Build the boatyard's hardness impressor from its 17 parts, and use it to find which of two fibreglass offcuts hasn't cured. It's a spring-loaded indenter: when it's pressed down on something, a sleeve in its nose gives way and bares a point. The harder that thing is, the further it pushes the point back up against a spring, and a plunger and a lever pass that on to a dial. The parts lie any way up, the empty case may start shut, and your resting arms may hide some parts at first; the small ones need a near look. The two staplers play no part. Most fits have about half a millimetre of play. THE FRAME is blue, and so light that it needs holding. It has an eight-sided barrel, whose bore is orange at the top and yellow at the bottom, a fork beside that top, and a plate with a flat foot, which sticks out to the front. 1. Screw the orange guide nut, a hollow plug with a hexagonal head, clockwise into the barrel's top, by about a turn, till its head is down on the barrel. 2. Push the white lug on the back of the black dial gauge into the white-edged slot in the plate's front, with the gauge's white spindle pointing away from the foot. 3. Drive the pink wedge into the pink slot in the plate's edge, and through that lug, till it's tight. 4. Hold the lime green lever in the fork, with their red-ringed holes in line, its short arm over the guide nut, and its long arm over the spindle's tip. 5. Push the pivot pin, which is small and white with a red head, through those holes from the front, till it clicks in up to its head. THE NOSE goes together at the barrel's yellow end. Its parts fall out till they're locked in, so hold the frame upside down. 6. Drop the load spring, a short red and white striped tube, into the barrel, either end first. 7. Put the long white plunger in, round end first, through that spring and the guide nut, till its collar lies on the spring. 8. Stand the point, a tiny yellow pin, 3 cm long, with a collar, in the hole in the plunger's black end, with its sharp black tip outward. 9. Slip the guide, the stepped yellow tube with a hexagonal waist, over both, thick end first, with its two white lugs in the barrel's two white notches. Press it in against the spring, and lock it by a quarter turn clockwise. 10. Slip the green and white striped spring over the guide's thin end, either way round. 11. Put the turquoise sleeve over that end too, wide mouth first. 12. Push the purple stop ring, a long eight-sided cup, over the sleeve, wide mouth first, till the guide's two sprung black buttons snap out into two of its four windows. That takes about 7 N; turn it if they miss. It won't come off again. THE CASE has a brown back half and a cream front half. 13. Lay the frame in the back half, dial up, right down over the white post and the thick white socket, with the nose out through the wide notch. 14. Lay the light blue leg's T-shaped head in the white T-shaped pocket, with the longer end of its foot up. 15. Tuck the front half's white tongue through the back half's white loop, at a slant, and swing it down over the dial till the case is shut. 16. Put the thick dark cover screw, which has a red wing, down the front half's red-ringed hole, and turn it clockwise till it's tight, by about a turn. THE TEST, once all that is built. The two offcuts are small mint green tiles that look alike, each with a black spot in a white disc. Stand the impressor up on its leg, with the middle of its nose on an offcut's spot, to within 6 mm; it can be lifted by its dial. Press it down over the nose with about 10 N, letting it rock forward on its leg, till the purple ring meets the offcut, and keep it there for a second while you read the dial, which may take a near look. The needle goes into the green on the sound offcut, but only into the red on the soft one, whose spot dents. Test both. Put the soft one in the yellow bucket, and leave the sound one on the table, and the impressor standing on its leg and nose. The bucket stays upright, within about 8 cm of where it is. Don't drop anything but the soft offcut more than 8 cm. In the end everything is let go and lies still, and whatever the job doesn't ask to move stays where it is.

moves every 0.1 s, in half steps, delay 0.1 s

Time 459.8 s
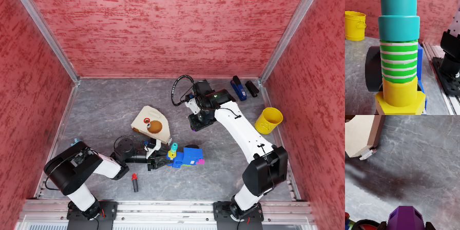C560 R526689345479597513585512552031 L504700315600507500501481402036

R429388396492474517490
R446404399490478515490
R462426409489484512490
R477450421488488508490
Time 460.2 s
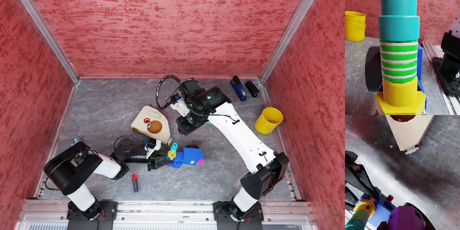C560 R513675333470595508575518563031 L504700315600507500501481402036

R486458437490492507490
R486464450494492508490
R488470458496494507490
R487474462496494507490
